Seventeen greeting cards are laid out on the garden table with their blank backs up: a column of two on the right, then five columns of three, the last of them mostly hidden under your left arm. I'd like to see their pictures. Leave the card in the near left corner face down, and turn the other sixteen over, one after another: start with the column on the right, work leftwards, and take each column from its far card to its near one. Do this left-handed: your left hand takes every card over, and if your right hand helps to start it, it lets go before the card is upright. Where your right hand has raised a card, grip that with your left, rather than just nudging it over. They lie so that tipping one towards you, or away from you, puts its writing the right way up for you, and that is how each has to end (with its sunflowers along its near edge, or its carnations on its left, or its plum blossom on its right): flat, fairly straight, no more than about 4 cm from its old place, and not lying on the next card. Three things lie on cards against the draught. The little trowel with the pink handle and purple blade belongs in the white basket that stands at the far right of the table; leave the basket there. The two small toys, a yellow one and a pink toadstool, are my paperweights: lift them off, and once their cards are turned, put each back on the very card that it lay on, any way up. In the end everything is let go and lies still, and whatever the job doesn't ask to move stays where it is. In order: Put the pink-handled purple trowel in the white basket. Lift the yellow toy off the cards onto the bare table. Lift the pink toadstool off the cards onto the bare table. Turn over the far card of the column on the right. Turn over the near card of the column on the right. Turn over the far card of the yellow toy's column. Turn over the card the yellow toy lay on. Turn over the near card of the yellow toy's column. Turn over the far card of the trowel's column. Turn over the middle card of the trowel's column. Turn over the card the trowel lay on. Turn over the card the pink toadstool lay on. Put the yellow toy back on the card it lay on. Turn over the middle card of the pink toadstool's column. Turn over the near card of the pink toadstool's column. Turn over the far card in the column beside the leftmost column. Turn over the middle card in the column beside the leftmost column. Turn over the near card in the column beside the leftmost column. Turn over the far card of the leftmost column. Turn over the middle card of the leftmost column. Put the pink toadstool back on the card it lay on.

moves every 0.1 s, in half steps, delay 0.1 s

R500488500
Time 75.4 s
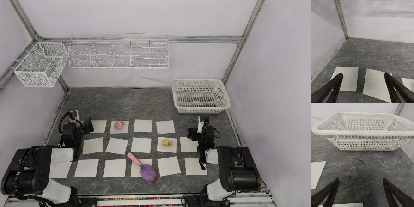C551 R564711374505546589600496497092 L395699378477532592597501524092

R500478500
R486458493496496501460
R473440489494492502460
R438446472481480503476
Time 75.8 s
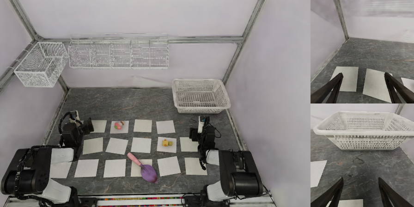C551 R564707373504547588600496497053 L395699378477532592597501524092

R405470453465470505500
R378504428446464503500
R368524413435460501500
R366532402433460497500
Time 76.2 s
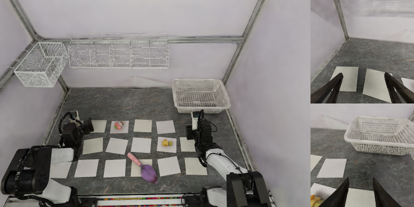C551 R549699368490556582599498514050 L395699378477532592597501524092

R373530398432464493500
R377526397433466487500
R381524399434468482500
R385524399438468477500
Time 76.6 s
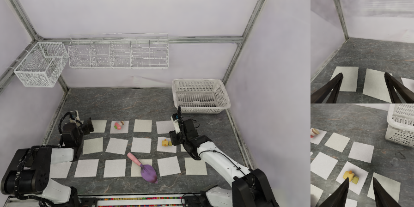C551 R524700356474577558592502538050 L395699378477532592597501524092

R390520398442470472500
R394516400446472467500
R394512405450472462500
R400512406454472457500
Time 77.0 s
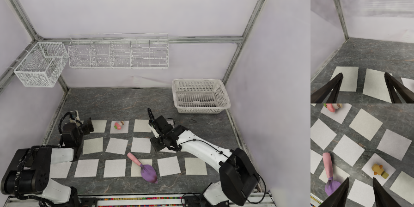C551 R501702343474592529582505557050 L395699378477532592597501524092

R403510404456472453500
R424518414462476455500
R444526422466480458500
R482532442475488466500
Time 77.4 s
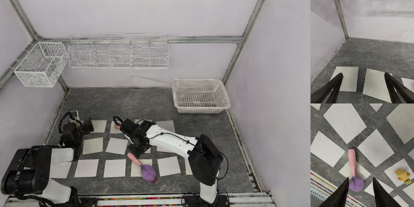C551 R480703332488599510571502571050 L395699378477532592597501524092

R502532457482494474500
R519520470488498482500
R514506481492500488500
R510502486494500492500
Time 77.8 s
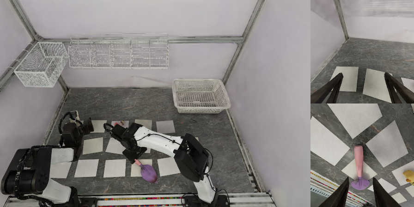C551 R478707328498600503568500574050 L395699378477532592597501524092

R508502487494500492500
R508500487496500493500
R507500488496500493500
R507502488495500496500
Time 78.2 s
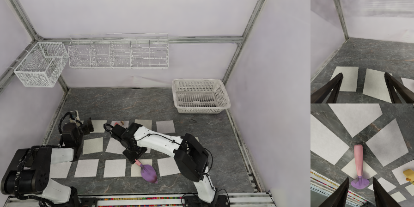C551 R478707327499600502568499574050 L395699378477532592597501524092

R504502492
R504502495
hold
hold
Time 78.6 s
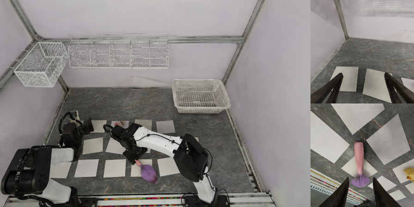C551 R479707326500600501568499574050 L395699378477532592597501524092

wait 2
R501504497
R504504495
R507512488
R510520483
R509532484
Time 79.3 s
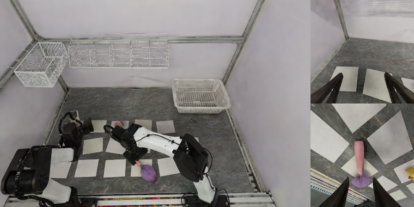C551 R480709325502600499568500573050 L395699378477532592597501524092

R502536489
R496540498504502507500
R491540501506502508500
R489534505506500508500
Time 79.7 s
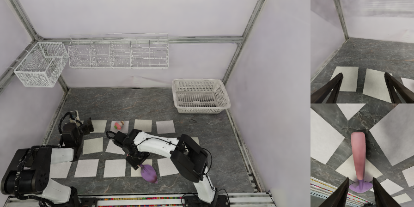C551 R482716322504600498568499573050 L395699378477532592597501524092

R489528505504500507500
R489522505
R492520503
R497516499
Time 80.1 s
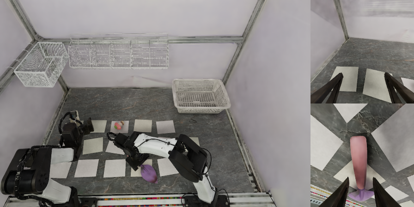C551 R481720323501600500568500573050 L395699378477532592597501524092

R500512500
R502508499
R502508499
R503508498500500500460
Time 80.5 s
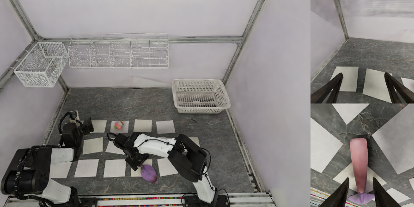C551 R480720323501600500568500573050 L395699378477532592597501524092

R502506499500500500460
R501504497500498500478
R499502498500498500489
R502504499500500500489
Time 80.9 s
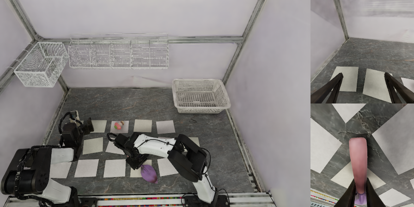C551 R480721323501600500568500573020 L395699378477532592597501524092

R502502499500500500489
R502502499
R503502498
R503502498
R503502498
R503492498
R503484498
R501452502
R499420506
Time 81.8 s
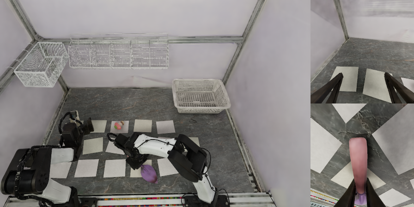C551 R481721323501600500568500573020 L395699378477532592597501524092

R499376513502500503490
R495342521506498508490
R504328524506500508490
R511324524506500508490
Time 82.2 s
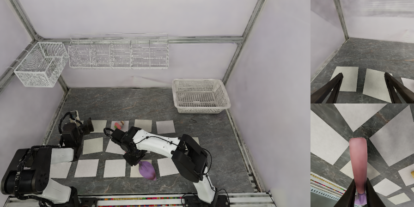C551 R477705325498600501568500573020 L395699378477532592597501524092

R521358517
R529390511
R531430503
R526452502
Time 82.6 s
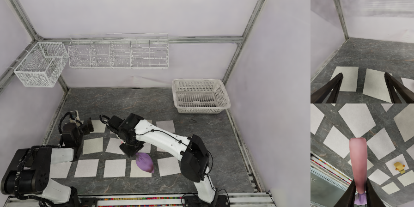C551 R477690327496600502568501573020 L395699378477532592597501524092

R519468504
R514472507
R508472509
R508472512505500504490
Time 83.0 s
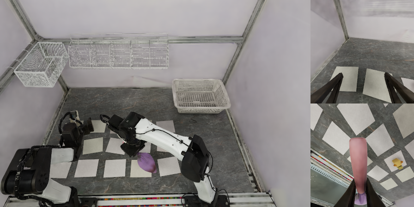C551 R479689326498600501568501573020 L395699378477532592597501524092

R507474510505500504490
R504480507505500504490
R504484502
R500486500
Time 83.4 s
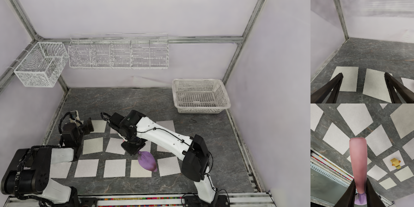C551 R479687327498600501568501573020 L395699378477532592597501524092

R500490500
R500496500
hold
hold
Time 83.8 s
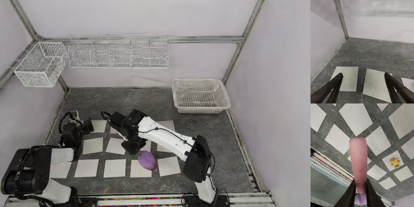C551 R479685327496600502568501573020 L395699378477532592597501524092

hold
R512500514502498499490
R524500528503498498490
R555496557508496494490
R582496582512494489490
R605496601514490485490
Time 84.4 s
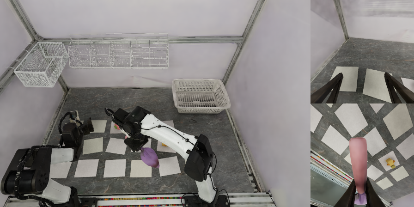C551 R484684333497600504568499573020 L395699378477532592597501524092

R612498612518488483490
R615500613516484482490
R615500613518482480490
R615500616518480480490
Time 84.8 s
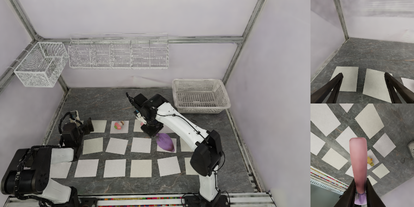C551 R505682353504599513567487573020 L395699378477532592597501524092

R613498617519478482490
R612496619519478482490
R607496623519478482490
R604494628519480482490
